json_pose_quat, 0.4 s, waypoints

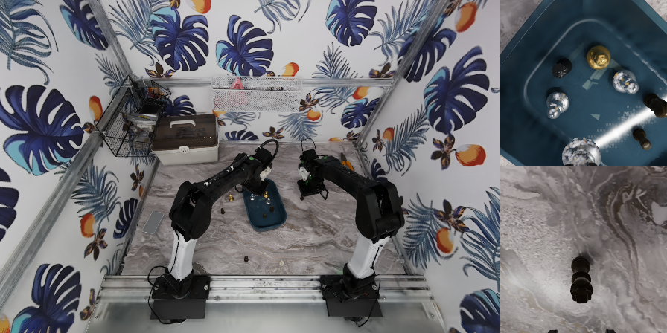R 360 -198 81, 13 0 -99, 23 -97 3, 29. L 351 29 118, 19 -13 -97, -58 -82 0, 11. Camera -127 58 887, 62 0 -78, 0 -100 0
{"right": {"position": [0.360, -0.198, 0.081], "rotation": [0.008, 0.991, 0.114, 0.065], "gripper": 0.029}, "left": {"position": [0.351, 0.029, 0.118], "rotation": [0.033, 0.947, -0.301, 0.109], "gripper": 0.011}}

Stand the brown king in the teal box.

{"right": {"position": [0.366, -0.197, 0.093], "rotation": [-0.011, 0.986, 0.139, 0.096], "gripper": 0.030}, "left": {"position": [0.365, 0.007, 0.111], "rotation": [0.026, 0.958, -0.268, 0.096], "gripper": 0.006}}
